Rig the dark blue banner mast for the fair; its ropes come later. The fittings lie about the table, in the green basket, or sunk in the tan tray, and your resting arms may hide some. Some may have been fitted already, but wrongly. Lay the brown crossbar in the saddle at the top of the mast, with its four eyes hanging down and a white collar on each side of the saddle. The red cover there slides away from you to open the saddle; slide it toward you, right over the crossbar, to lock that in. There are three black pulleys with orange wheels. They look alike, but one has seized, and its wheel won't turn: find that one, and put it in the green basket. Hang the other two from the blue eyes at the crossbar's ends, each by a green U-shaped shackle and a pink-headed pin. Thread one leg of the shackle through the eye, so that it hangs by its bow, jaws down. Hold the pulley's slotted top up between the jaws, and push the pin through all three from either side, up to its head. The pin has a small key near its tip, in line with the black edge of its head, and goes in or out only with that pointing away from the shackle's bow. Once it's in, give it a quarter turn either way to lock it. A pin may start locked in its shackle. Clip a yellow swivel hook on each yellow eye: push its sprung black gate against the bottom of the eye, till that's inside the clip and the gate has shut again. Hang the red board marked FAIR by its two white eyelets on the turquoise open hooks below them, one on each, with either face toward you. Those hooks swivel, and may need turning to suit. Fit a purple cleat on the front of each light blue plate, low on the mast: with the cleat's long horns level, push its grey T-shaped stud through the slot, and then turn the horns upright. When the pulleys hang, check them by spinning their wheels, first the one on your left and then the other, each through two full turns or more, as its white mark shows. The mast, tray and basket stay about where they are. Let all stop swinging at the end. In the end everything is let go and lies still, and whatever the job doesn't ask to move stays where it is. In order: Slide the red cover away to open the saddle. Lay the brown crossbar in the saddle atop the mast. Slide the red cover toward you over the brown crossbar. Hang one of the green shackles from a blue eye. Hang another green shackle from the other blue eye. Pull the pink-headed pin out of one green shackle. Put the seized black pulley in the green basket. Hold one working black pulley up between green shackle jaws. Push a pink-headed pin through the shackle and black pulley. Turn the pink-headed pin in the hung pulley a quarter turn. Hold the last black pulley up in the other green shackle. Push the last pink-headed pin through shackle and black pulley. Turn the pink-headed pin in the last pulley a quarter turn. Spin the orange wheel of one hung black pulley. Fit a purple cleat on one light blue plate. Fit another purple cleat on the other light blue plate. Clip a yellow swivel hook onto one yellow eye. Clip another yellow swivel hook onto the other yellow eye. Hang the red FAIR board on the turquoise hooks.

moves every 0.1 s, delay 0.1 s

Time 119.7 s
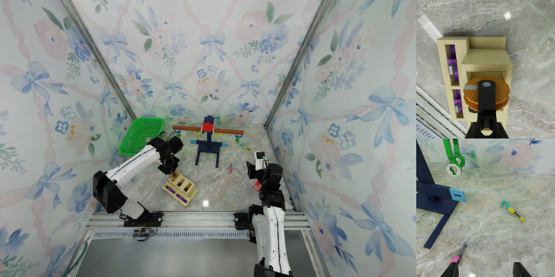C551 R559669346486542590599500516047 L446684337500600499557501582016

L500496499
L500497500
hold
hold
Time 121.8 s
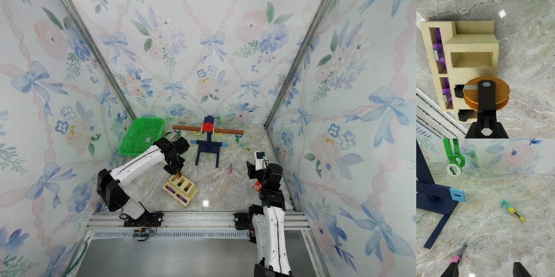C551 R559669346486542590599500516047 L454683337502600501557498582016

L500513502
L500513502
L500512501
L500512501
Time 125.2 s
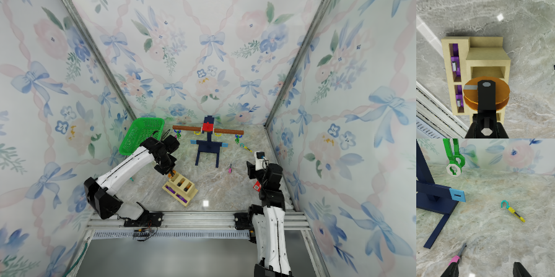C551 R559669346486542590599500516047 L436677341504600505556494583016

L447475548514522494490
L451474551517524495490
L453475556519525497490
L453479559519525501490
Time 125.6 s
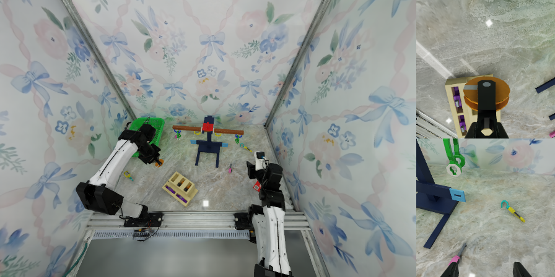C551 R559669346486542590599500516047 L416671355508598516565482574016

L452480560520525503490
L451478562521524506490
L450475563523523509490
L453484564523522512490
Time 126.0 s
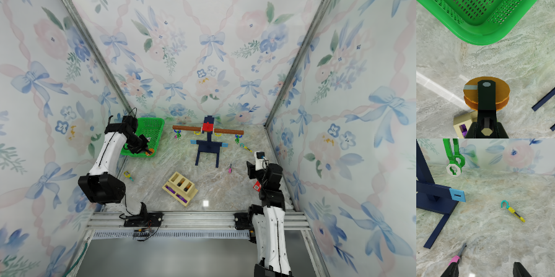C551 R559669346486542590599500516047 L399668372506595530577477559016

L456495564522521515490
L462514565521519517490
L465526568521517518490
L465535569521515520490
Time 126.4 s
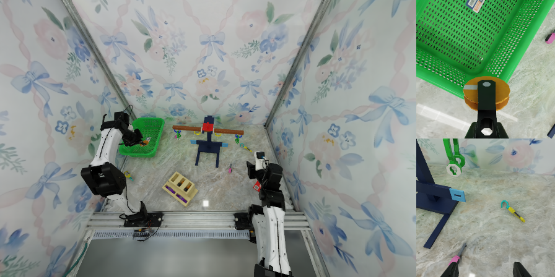C551 R559669346486542590599500516047 L389674385501592540587479544016

L462537572521514521490
L460533573522512523490
L459529573522511523490
L466523562520509520490
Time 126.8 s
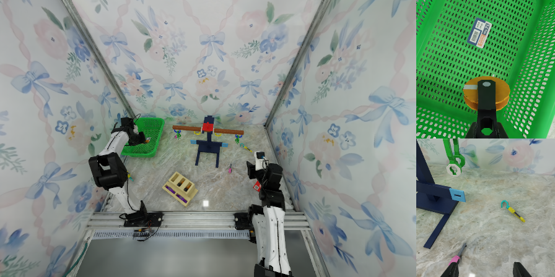C551 R559669346486542590599500516047 L380693401492587548594491532016

L472518551518507516490
L481514536516505511490
L487511526513503508490
L490507520511502506490
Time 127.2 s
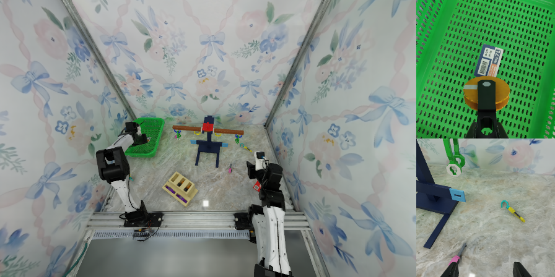C551 R559669346486542590599500516047 L375705409486582555596498527016

L491504518510502504490
L492497517509501504490
L493494515508501503490
L494494512507501502490
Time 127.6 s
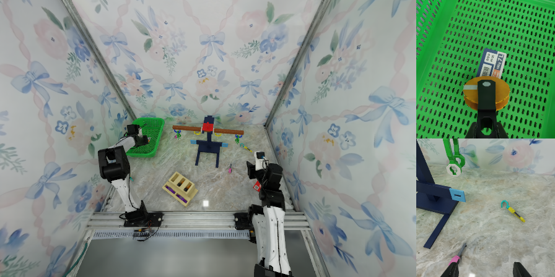C551 R559669346486542590599500516047 L374707411485580558596499526016

L495493511506501502490
L495493510506501502490
L495493510506501502490
L495494509505501502490
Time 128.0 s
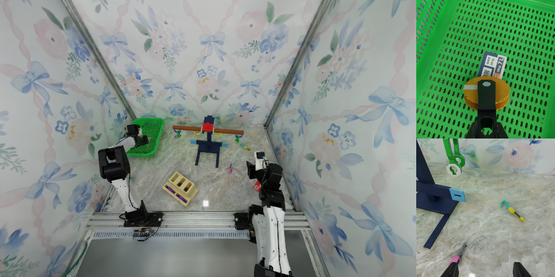C551 R559669346486542590599500516047 L374707412484579560597500526016

L497496506504501501490
L499498503
hold
hold
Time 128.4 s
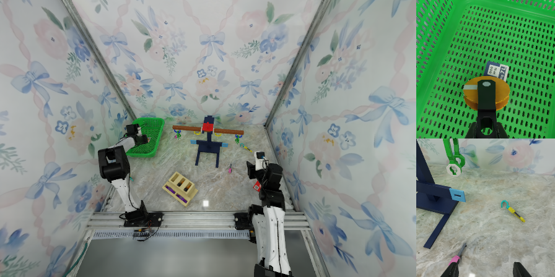C551 R559669346486542590599500516047 L373706414483576562597500526016

hold
hold
hold
L501500500499500500524
L501499500500500500524
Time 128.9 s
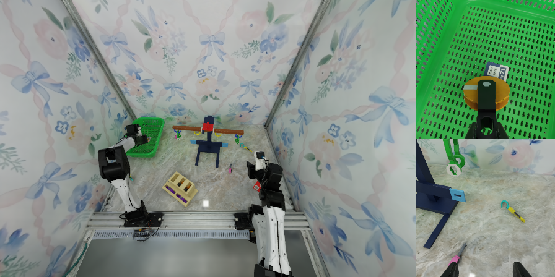C551 R559669346486542590599500516047 L373706414483576562597500526020

L501499500500500500519
hold
hold
hold
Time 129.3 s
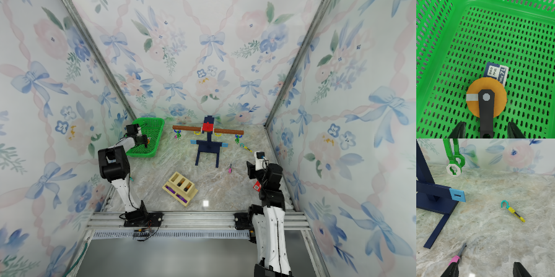C551 R559669346486542590599500516047 L373706414483576563597500526039

L505491492499501500500
L509482485499502500500
L518472473495510503500
L526460465493517506500
L537452460490527510500
L546454455487535512500
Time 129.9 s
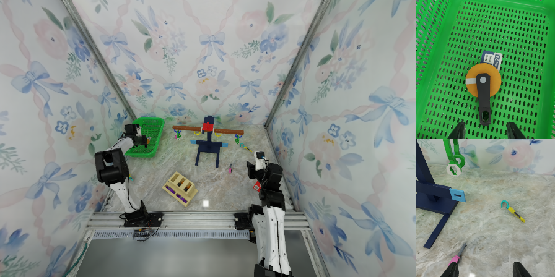C551 R559669346486542590599500516047 L377697407487578561599506514039

L551462448483540513505
L552467445482543513505
L553476442483545513500
L555483439484547513500
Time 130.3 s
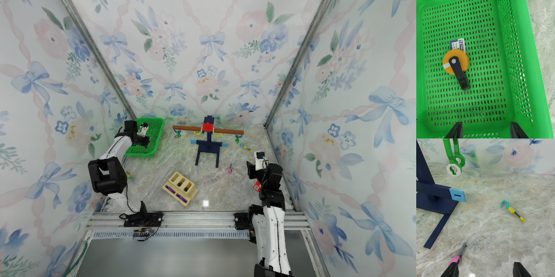C551 R559669346486542590599500516047 L392686394499585552595518474043

L558494436484548512500
L559505432483548512500
L558513430483548512500
L557513430484548513500
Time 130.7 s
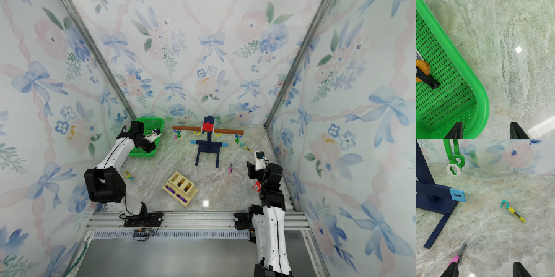C551 R559669346486542590599500516047 L411685377509592539569522431043

L554510432486548512500
L552508434488547513500
L547508434488546513500
L545509434489546514500
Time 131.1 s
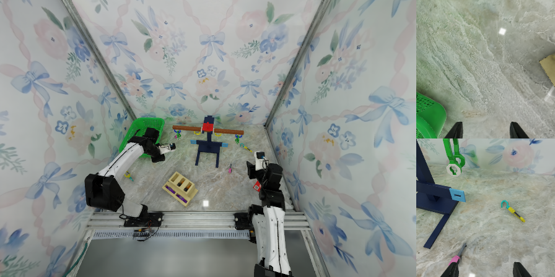C551 R559669346486542590599500516047 L433688358514597521517518403043

L543509435489545514500
L541509436490545515500
L537507438490543515500
L533508441490541515500
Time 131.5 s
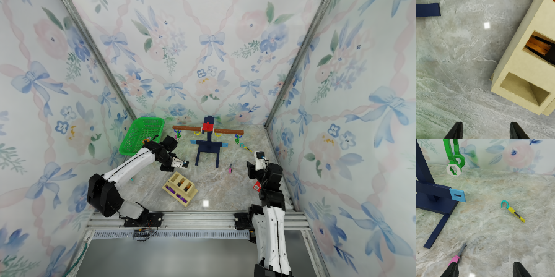C551 R559669346486542590599500516047 L450690342511599511473514405043

L521508454491531513500
L512505467493523511500
L502500482496512508500
L496497490497506506500
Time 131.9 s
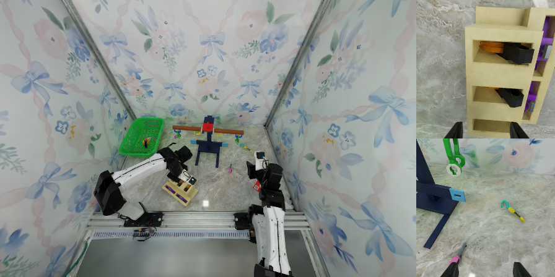C551 R559669346486542590599500516047 L458693331504600503445505416043

L493497493497502505500
L492497494497501504500
L493497493497501504500
L493497494497501504500
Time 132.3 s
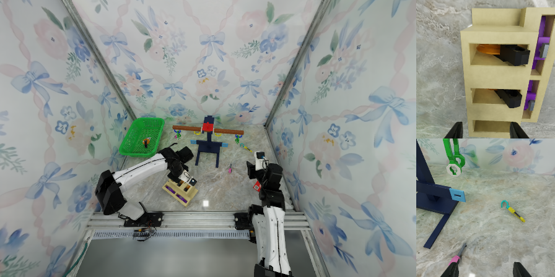C551 R559669346486542590599500516047 L458693331503600503444504417043

L494498494497501503500
L495499495498500502500
L497500497
L499500498
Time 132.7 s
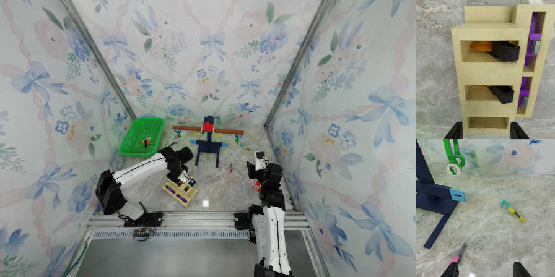C551 R559669346486542590599500516047 L456692330501600500444501417043

hold
hold
hold
L501509500500500500532
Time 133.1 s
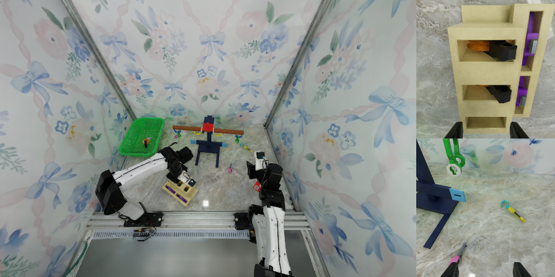C551 R559669346486542590599500516047 L456692330500600500444500417043

L500517501501500500532
L500525501501500500518
L501529501
L503524503
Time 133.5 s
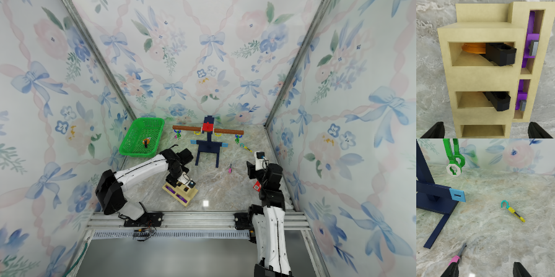C551 R559669346486542590599500516047 L455697329499600500443499417075

L504520505
L504514505
L503510503
L502507502
